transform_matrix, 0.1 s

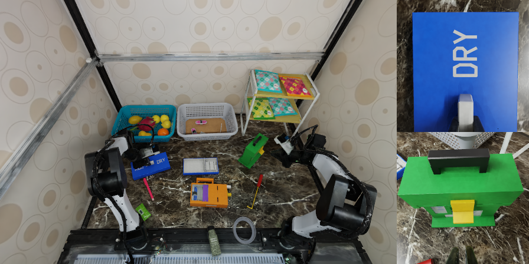R 347 -309 140, 55 56 -62, 72 -70 0, 8. L 350 327 45, 14 -39 -91, -94 -35 0, 12. Camera -122 65 875, 64 0 -77, 0 -100 0
right matrix: 0.435 0.716 0.546 0.347 0.443 -0.698 0.562 -0.309 0.784 -0.002 -0.621 0.140; gripper: 0.008
left matrix: 0.322 -0.936 0.145 0.350 -0.852 -0.353 -0.386 0.327 0.412 0.001 -0.911 0.045; gripper: 0.012

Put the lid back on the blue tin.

right matrix: 0.436 0.716 0.545 0.348 0.443 -0.698 0.563 -0.310 0.784 -0.004 -0.621 0.140; gripper: 0.007
left matrix: 0.302 -0.943 0.136 0.345 -0.856 -0.331 -0.396 0.313 0.419 0.003 -0.908 0.084; gripper: 0.000
